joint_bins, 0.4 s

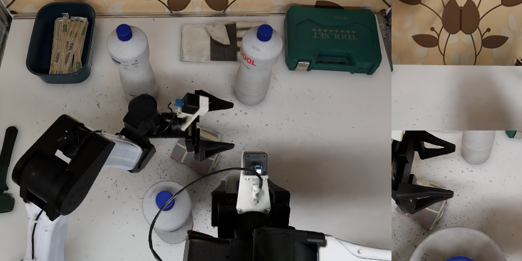R joints 84 80 76 -80 52 80, 157 -81 251, 78 0 -62, 1 -100 1, 68. L joints -32 125 55 72 59 -4, 322 -64 145, -2 -100 3, -100 2 2, 90. Camera -1 -2 854, 40 1 -92, 0 -100 -1

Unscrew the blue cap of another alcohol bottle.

128 128 128 128 127 128 183 128 128 128 128 128 128 255
